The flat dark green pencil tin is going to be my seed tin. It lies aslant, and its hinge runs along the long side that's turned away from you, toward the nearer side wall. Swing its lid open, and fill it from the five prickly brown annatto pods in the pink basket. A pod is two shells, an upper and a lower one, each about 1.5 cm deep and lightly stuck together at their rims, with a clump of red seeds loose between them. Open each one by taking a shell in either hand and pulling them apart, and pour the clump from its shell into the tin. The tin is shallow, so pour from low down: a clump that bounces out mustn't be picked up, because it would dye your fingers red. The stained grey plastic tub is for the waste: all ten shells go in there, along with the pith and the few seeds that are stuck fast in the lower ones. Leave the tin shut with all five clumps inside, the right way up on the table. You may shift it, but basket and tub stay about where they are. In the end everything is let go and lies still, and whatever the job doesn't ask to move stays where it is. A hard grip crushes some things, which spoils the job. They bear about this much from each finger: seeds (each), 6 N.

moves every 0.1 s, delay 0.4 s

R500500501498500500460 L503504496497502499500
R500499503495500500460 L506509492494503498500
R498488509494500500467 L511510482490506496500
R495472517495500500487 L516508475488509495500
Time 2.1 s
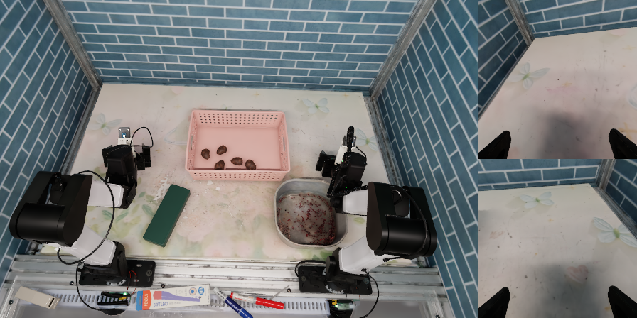C559 R587702381514545588599498485093 L412702381472538588595521522093

R486461516495498499493 L520502469487511493500
R476463509492495499500 L523503466485512492500
R467478491483491498500 L525506463483512492500
R463489479477488497500 L526510460481512492500
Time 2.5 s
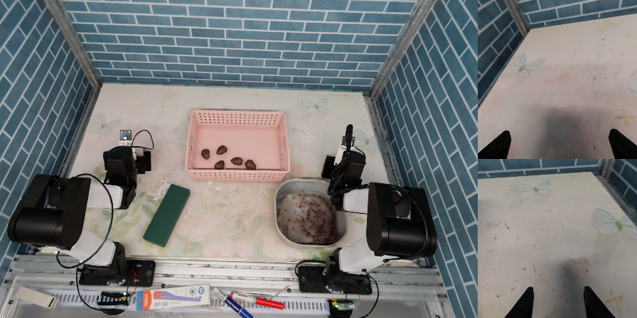C559 R587704381514551585599498486044 L413705378474545586596522518093

R459495472472484495500 L526511459480512493500
R456496470470482494500 L525509459480511493500
R451497472467479492500 L524504461481511494500
R447498474466477491500 L524498464482510494500
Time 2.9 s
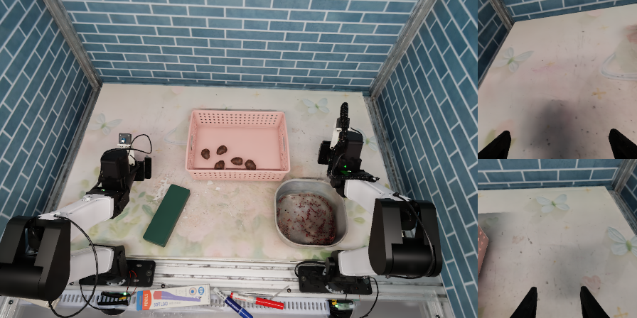C559 R578692385507556583600496495041 L418701369486554583598516506093

R444503477464475489500 L524495465483509495500
R445507477463475488500 L523495465483509495500
R449507477465476488500 L522496465483508496500
R454504477467477487500 L521495465483507497500
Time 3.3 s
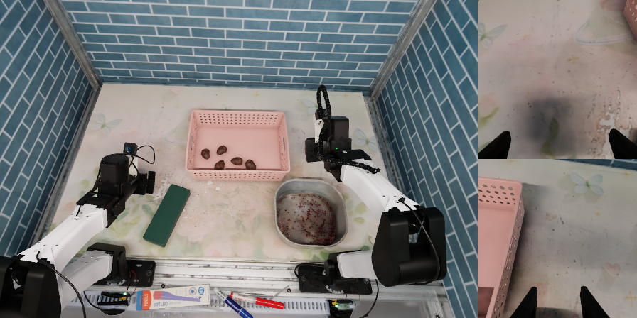C559 R562687381495575566598492516041 L425703357498568573599511492093

R459506476469478487500 L524496467484506498500
R463509476470478486500 L524497469485505498500
R464519479472480487500 L523500471486503499500
R464527483475481487500 L521502474487501500500
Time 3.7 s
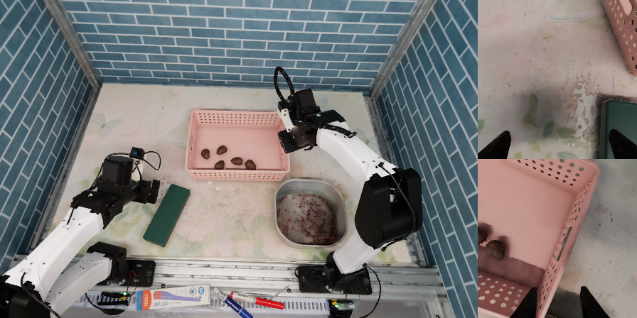C559 R541687382489592538590492544041 L432702347507578562598506481093

R467533485480485490500 L520502477491500500500
R470534487484489492500 L517500481495499501500
R480525485488493494500 L511498487498498501500
R488516487492496496500 L506497492500498501500
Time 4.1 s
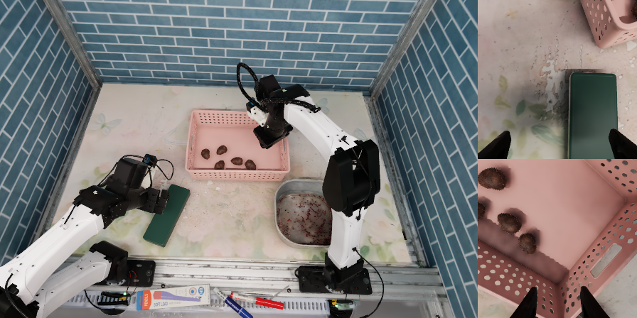C559 R525690382493599514577496564041 L441702338514586548596500471093

R496506488494498497500 L500496497500497501500
R501500490496499498500 L498496499500497502500
R502500492496500498500 L497496500500498502500
R503500492496500498500 L497496500
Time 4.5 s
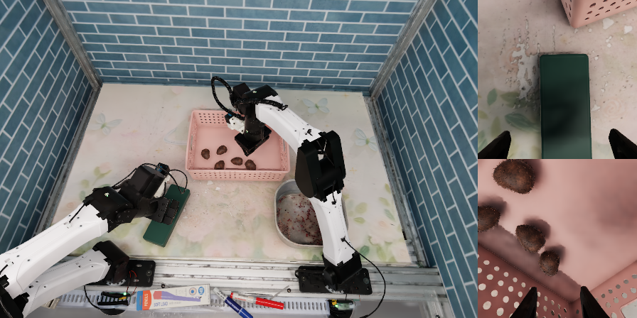C559 R513702382499600501569500572041 L448704331517589542594498466093

R503500491496500498500 L497495501
R503500491496499498500 L497495501
R502500492496499498500 L498494501
R501500494497500498500 L499495502
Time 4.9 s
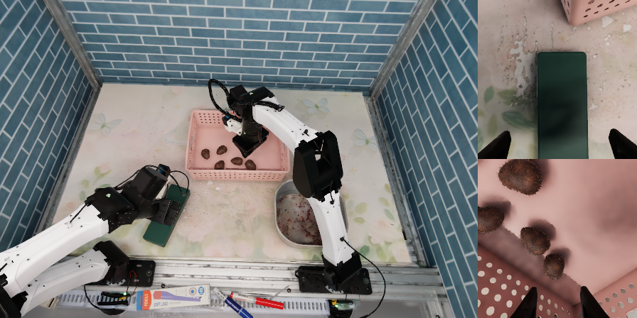C559 R512703381499600501568500573041 L448704331516590541595498467093

R500500497 L499497501
hold
hold
hold
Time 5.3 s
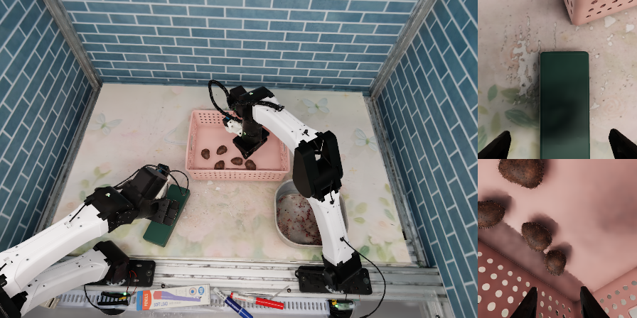C559 R513702380500600498568501573041 L448703331515590541595499468093

hold
hold
R501504500499501499506 L505500506502500499500
R502507499498502498506 L509500510503501498500
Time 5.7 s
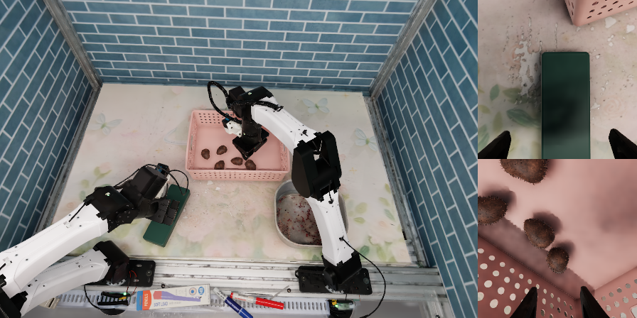C559 R513703379501600497568501574041 L448703331514590542595500468093

R502518498496504496500 L513507516504501497500
R502525498495505494500 L517512520504502497500
R502529498496504495500 L515521517503502498500
R502529498497503496500 L510529510
R503520498499502497500 L504531502500502500500
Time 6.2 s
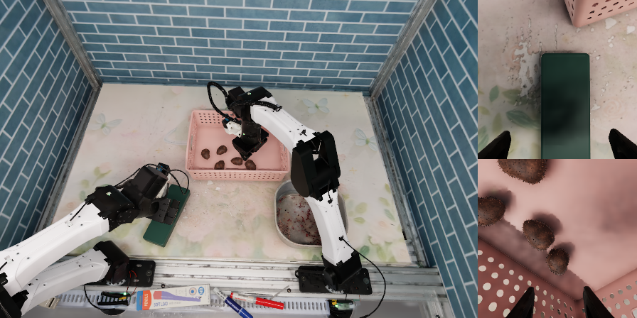C559 R513704379502600496568502573046 L448703332514590542595500469093

R504516497499501497500 L501527499
R504513496 L501518499
R504511496 L501513499500502500500
R504509496 L501510498
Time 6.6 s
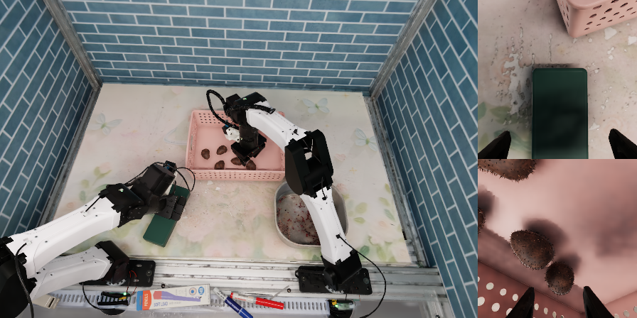C559 R513712379505599491571503571046 L451709336515589543595499469093

R504507497 L500509498
R504507497 L500508497
R504507497 L500508497
R504506497 L500508497
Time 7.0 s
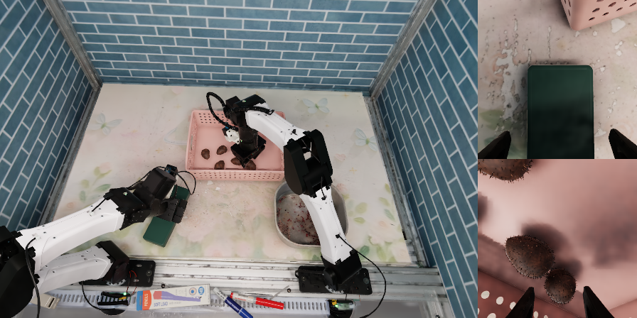C559 R513714379506599490571503570046 L451713336515589543595499468093

R503504498 L499508497
L499506497
L500503498
hold
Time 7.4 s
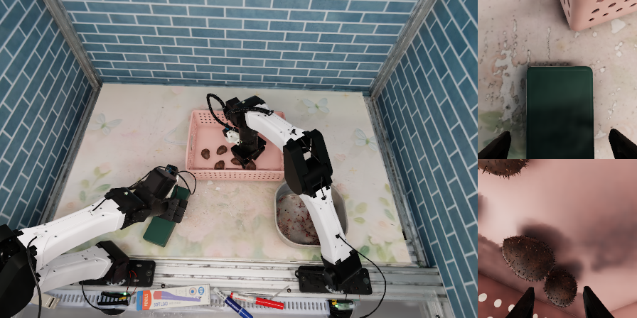C559 R513715378506599490571503570046 L452713336515589543595500468093

hold
hold
R500499500500500500476 L501501499500500499470
R500499500500500500476 L500500499500500499470
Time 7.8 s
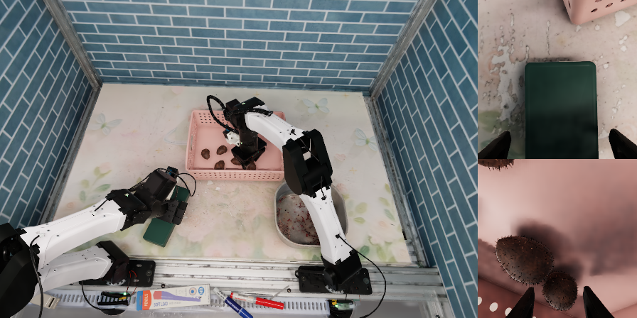C559 R514716378508599490571502570046 L451715336515589543594500467093

R500499500500500500487 L500500499500500500484
R500499500500500500493
R500499500500500500493
R500499500500500500493
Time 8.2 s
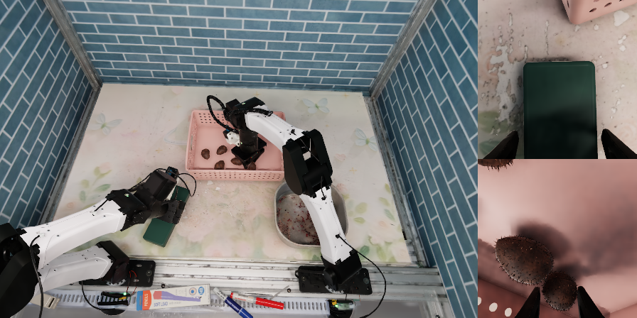C559 R514716378508599490571502570033 L451715335515589542594500467073

R500499499 L500499500500499500506
R501498498499500500490
R500492496497505501490 L502499498499501498500
R500485493495510502490 L504499497498502496500
R498471493492525506490 L506497496495503490500
R495461494490537511490 L507495495492504484500
R495454496486551514490 L505492496491504477500
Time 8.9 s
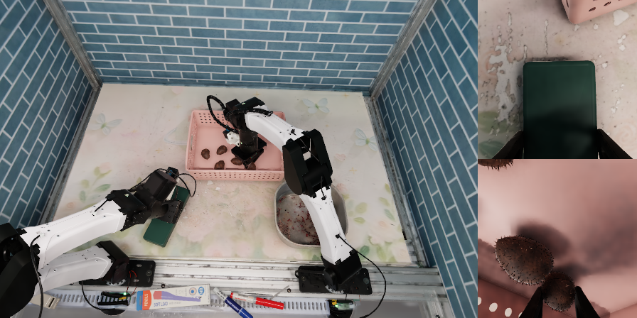C559 R514716378508599489572502570030 L452715335515589542594500467068

R498452497482560516490 L504490496490505473500
R500448497478566517490 L504488496490506471500
R500446496475567518490 L505487496491507469500
R502441495474565518490 L506486495491508468500
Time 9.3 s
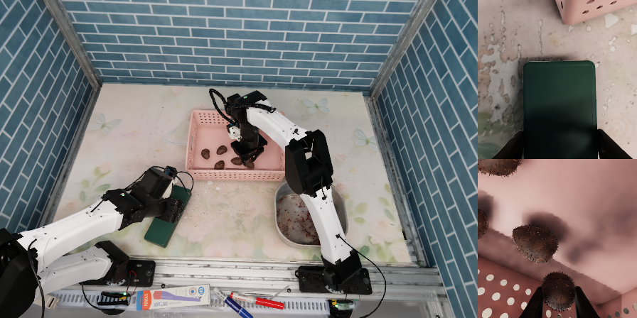C559 R513709376500599483585509552030 L452714335524589539594489467068

R504436494474562518490 L507486495492508467500
R506444492476551516490 L507485495492508466500
R506454492479541514490 L506485496492508466500
R502468495486526511490 L504486496492507465500
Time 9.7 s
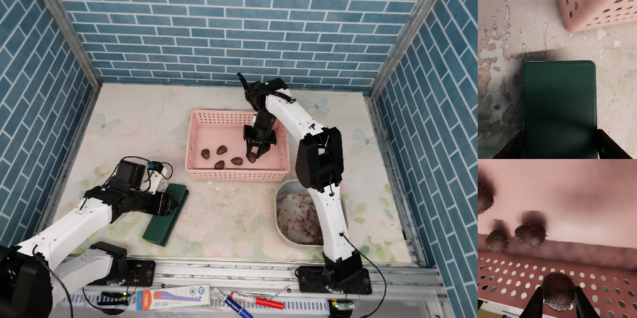C559 R516701377474593472596524489030 L450712336546583532588462472068

R499476496492516509490 L503486495492506465500
R497480498497508507490 L501486494492505466500
R497481499500505506490 L500487494492504467500
R498481501502503506490 L499489496492502470500
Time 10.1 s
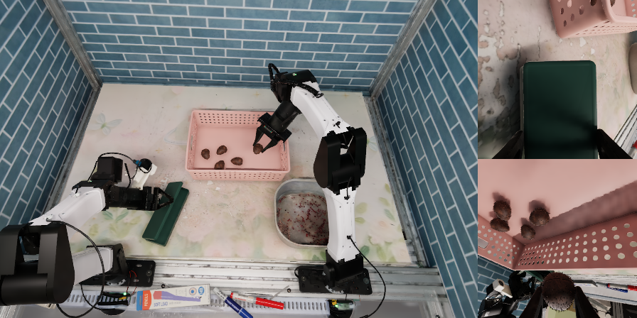C559 R521689375451583473575525439030 L448710337570568524572434477068

R498482501503502506490 L497491498492500473500
R498482501503502506490 L497494498494499480500
R499482501503501505490 L497496499495499486500
R499484501503501505490 L499497498497499492500
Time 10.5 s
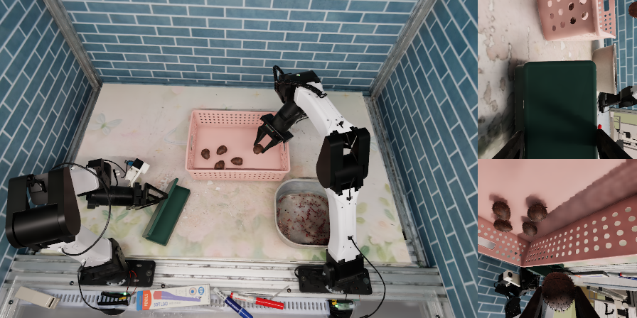C559 R521688374447580472569522430030 L447709338588544517547413484068

R499490501502501503490 L500497498498500495500
R499495500 L500497498498500497500
L500497498498500497500
L499497499498499497500
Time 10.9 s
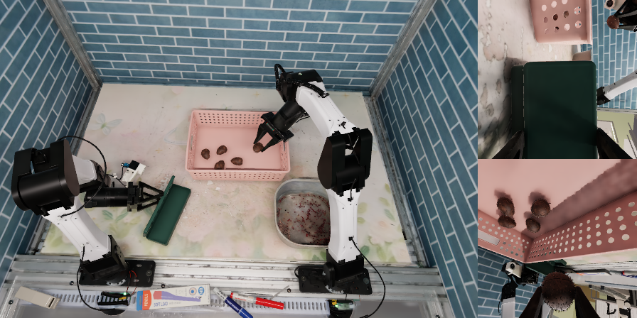C559 R521685374444579474567524430030 L446708339595528516530405489068

L499497499498499497500
L499497499498499497500
L499497500498499498500
L500497500
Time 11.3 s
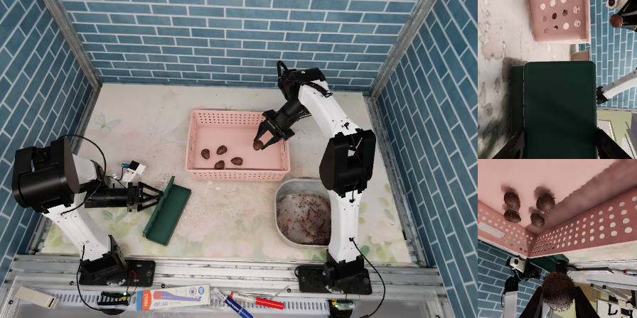C559 R520683374442578475566527430030 L446708338595527515529405489068

L500497500
L500497500
L500497501
L500498501
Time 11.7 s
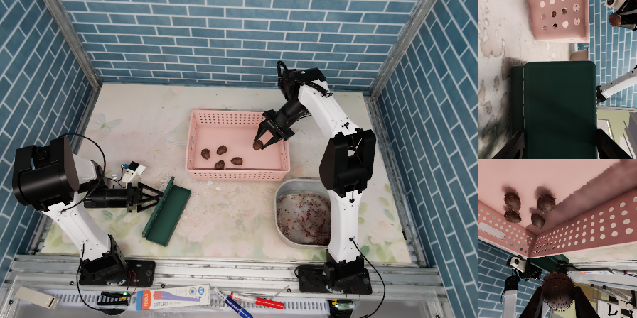C559 R520683374442578476566527430030 L446708338595526515528404490068

L500498501
L500498500
hold
hold
L501499500499500499516
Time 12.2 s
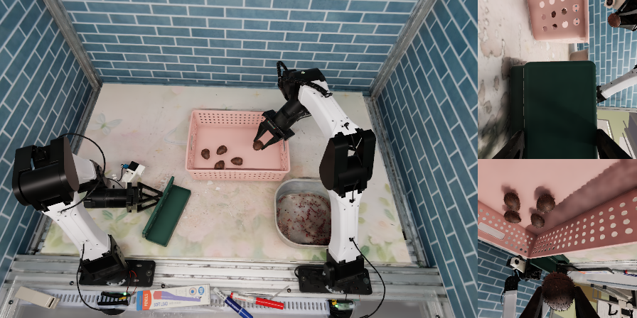C559 R520683374442578475566527430030 L446708338595526515527404490068

L501499500499500499516
L499499500499500500510
L497500500
L493500501501501507500
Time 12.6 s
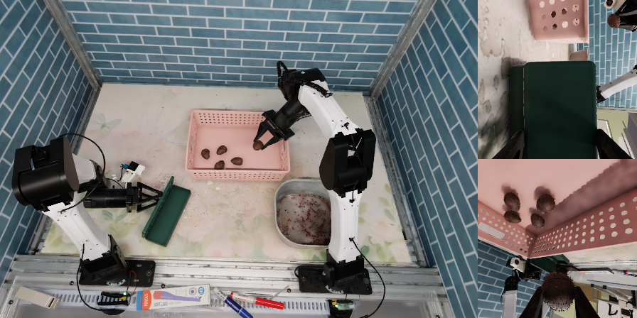C559 R520683374442578475566527430030 L446708338595526515527404491070

L490500501502502512500
L489498499504503523500
L489498497506504531500
L490500497508503540500
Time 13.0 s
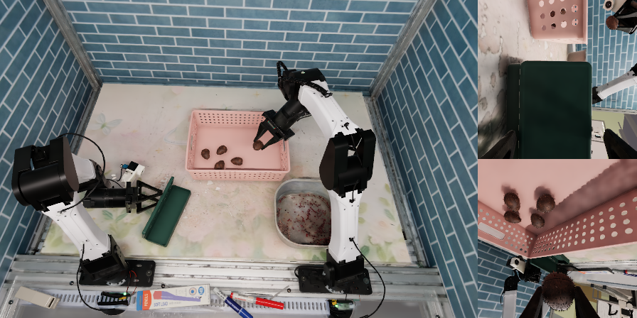C559 R520683374442578475566527430030 L445707338596525515526404494083

L493505496507501544500
L495510497507499546500
L492512501509496547500
L488513506511494548500
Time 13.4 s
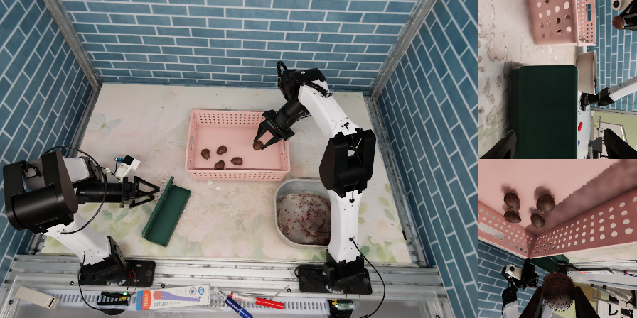C559 R520683374442578475566527430030 L443702339590541518543411487083

L484512512513492548500
L484510516516490545493
L483508519519489542493
L484505521521489538490
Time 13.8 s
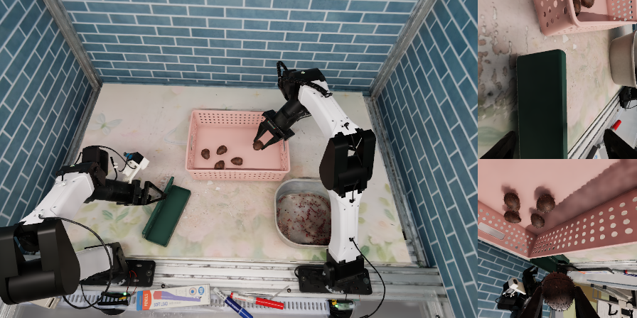C559 R520683374442578475566527430030 L445700334568571518573437475083

L485502523522489536493
L489500525522491530487
L493498525523493526491
L495497524521494519482
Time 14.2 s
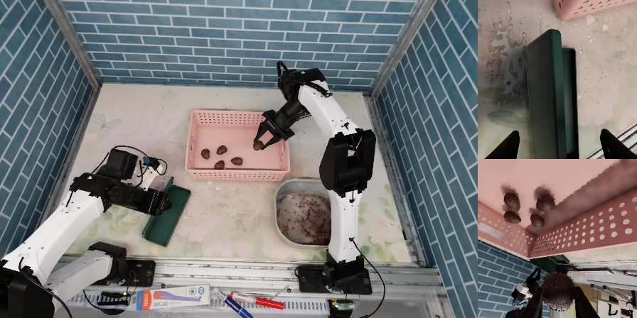C559 R520683374442578475566527430030 L446702331536590524590473466075

L498496522519496513486
L497494521516496507493
L498493521514496504500
L499493520513496502500
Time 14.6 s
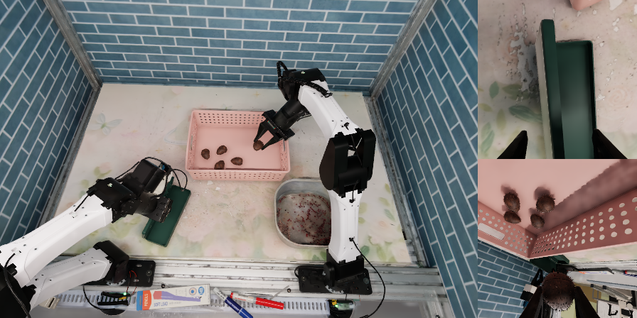C559 R520683374442578475566527430030 L446704330510594533592503462058

L501494519512497501500
L501494519512497501500
L501494519511498501500
L502494517510498500500
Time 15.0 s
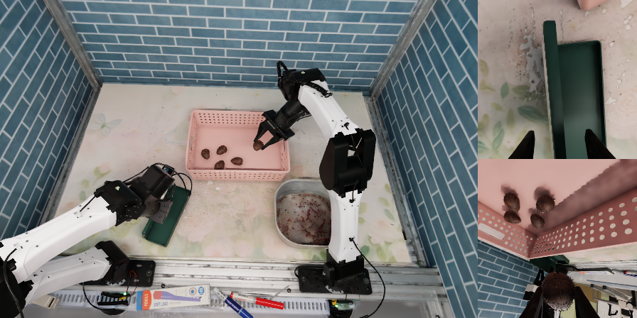C559 R521683374442578475566527430030 L445705331503593538592513463048

L502494515509498500500
L502495511507499499500
L502496507504499499500
L502497504
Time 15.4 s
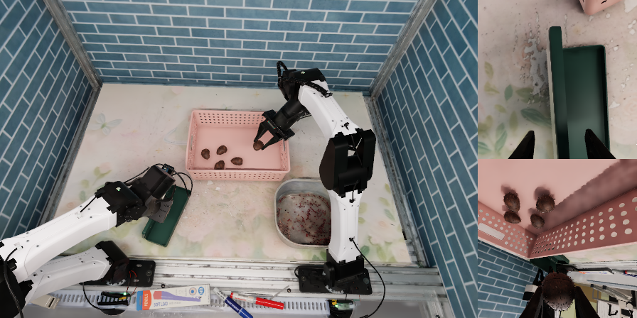C559 R521683374442578475566527430030 L445705332501591541592515465048

L501498502
hold
hold
hold
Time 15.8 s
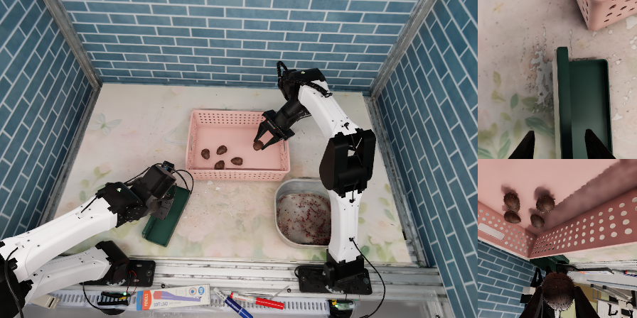C559 R521683374442578475566527430030 L445704335501588547593517467048

L499499500501498503465
L497498502503497507465
L499499502503497509482
L501498502503499510500
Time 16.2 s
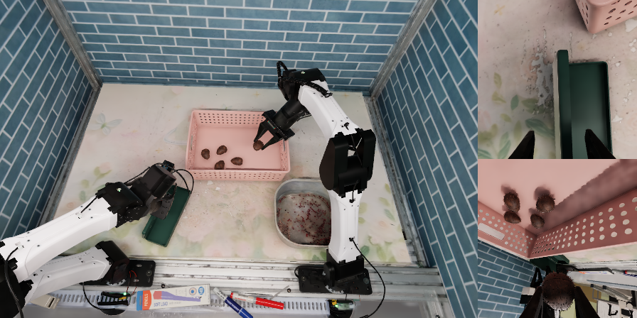C559 R521683374442578475566527430030 L445704336501588548593517467048

L502495502503500507493
L502493502502501504493
L510492501501507499500
L520493500499514497500
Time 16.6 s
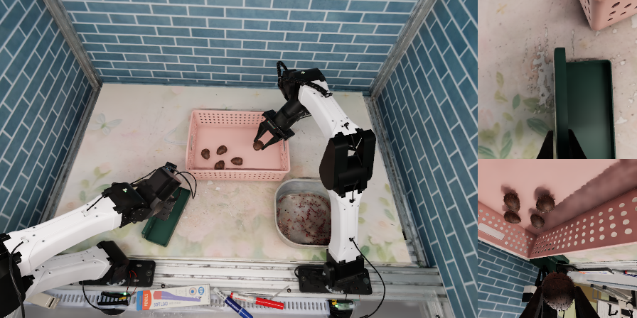C559 R521683374442578475566527430030 L446705335495587548592523468014

L532492499497522493500
L542490497495529488500
L546490497492533484500
L548490497491534481500
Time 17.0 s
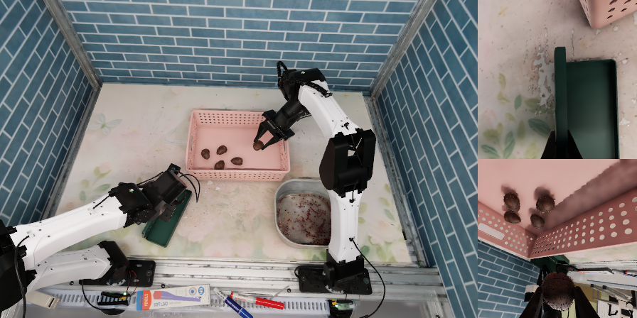C559 R521683374442578475566527430030 L446705335493586550590527466009

L546490498489533480500
L546490498487533479500
L546490499485532479500
L545490498484532478500
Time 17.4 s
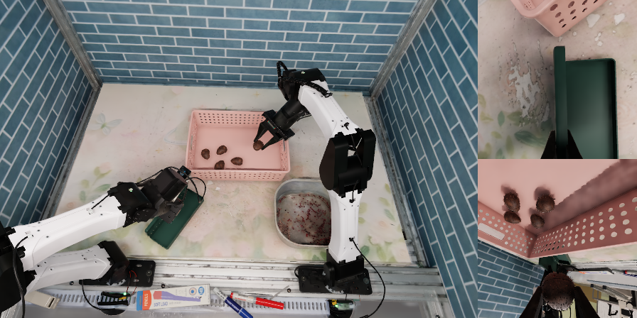C559 R521683374442578475566527430030 L454705335509589544581519445009

L544491496482531478500
L542491495481530478500
L541492493479528480500
L538493491477527481500
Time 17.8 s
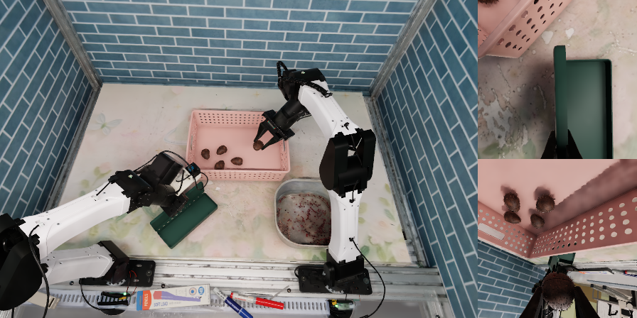C559 R521683374442578475566527430030 L463705336531592526568498426009

L536495491475525482500
L534495492474523483500
L528496492478518486500
L522496492482513489500
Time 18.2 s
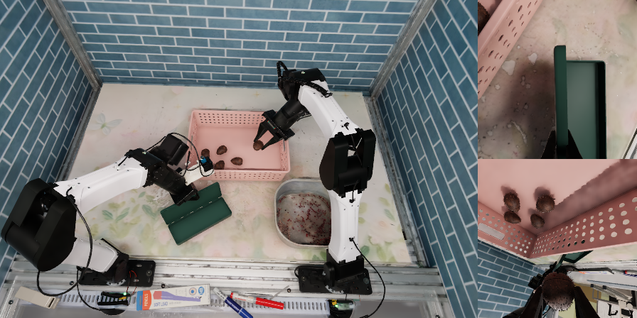C559 R521683374442578475566527430030 L474706339547588499547474416009

L511492487486509493539
L504489486489506495539
L502476496496502494523
L504464509504499492500
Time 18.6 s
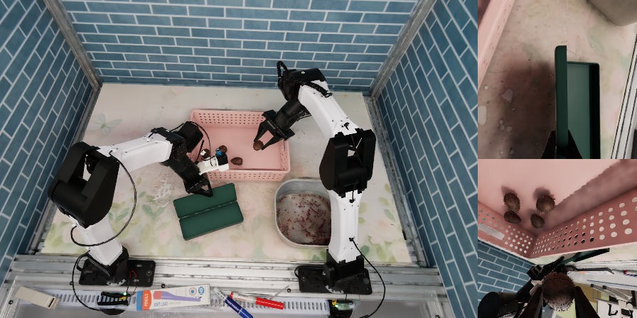C559 R521683374442578475566527430030 L483708342553580473528453416009

L507450518519495487500
L509438521532491483500
L508436517540488480500
L507444514541487478500
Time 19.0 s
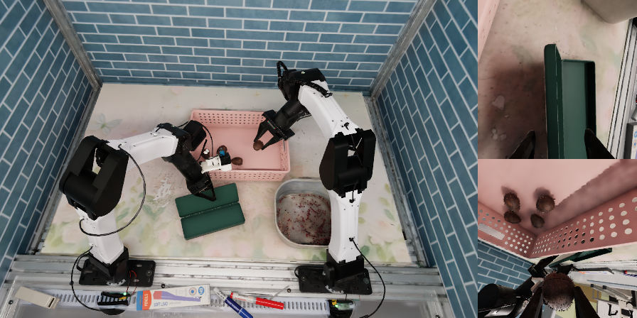C559 R521683374442578475566527430030 L484707342552579467524449417047

L507461519538487478500
L509470525535488477500
L510474531533489477500
L511471533533490476500
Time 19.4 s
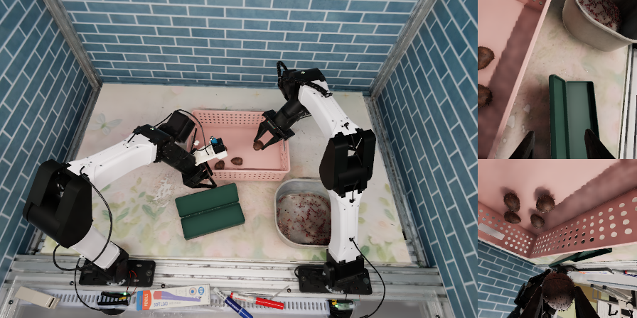C559 R521683374442578475566527430030 L485692347565576497527474407048

R498500501 L510466532532492476500
R496499501499502500490 L509462530532493475500
R486498500498505501490 L508460527531494475500
R478496500496507502490 L507463524529495476500
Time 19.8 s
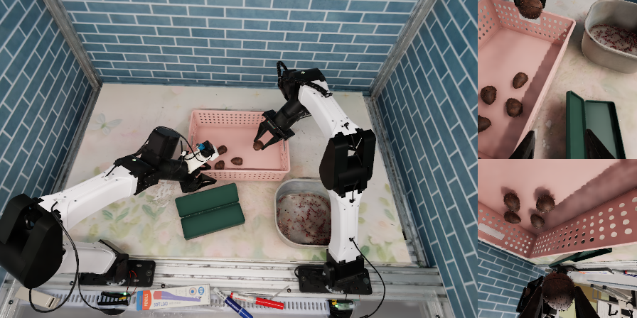C559 R521683374442578475566527430030 L485690351575560527537496407048

R466495498495508503490 L505466521527495477500
R458492496494508504490 L503464520527495477500
R456491496494508505490 L503469518525496479500
R457491497494508505490 L503474516522496481500
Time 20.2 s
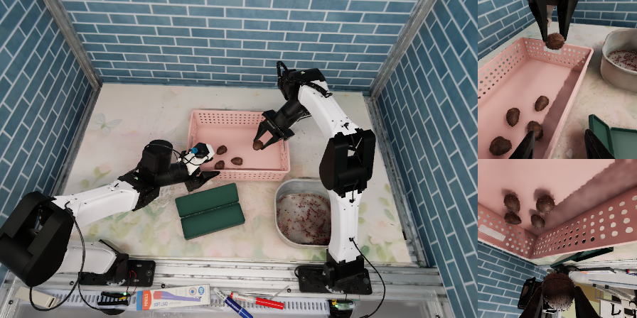C559 R520683374442578476564525427030 L487688358581538545545510411048

R466492501496507505490 L504480511517498486500
R474493503498505504490 L505484507513499490500
R484496506499503504490 L505481502511501493500
R489496507500502504490 L503481500509501494500
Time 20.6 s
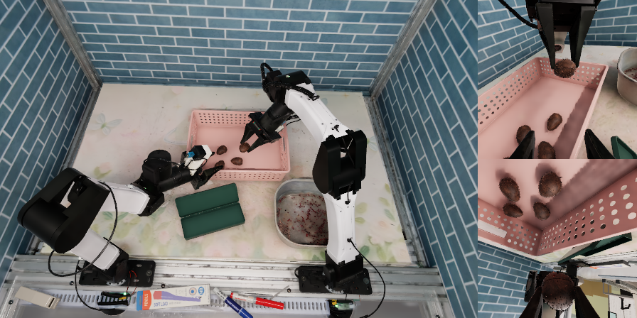C559 R509683371441576474560521423030 L488689363582518554552515416048

R491498506500501504490 L503482499507501495500
R492499506500501503490 L503485499506502496500
R493499505 L503488498505502497500
R493499505 L503489498505502497500
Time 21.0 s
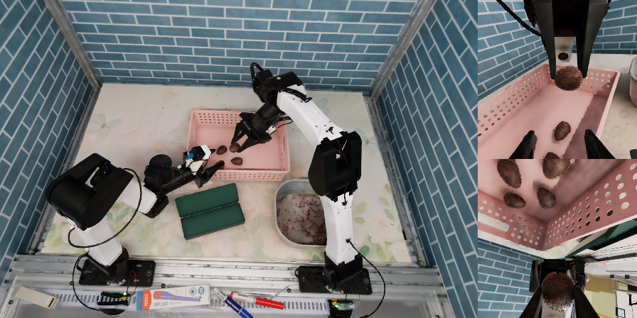C559 R503681370439575475556519420030 L489690367581509557556517419048

R494500504 L503491498504502498500
R495501503 L503494498503502499500
R497501501 L502496498
L502498498
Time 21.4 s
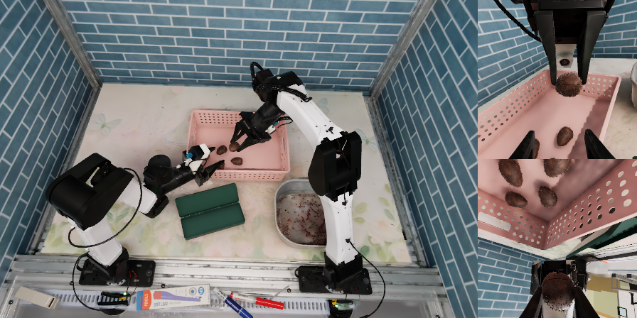C559 R502681370438574475555519419030 L489687367581506558556519419048

L502499499
hold
hold
hold
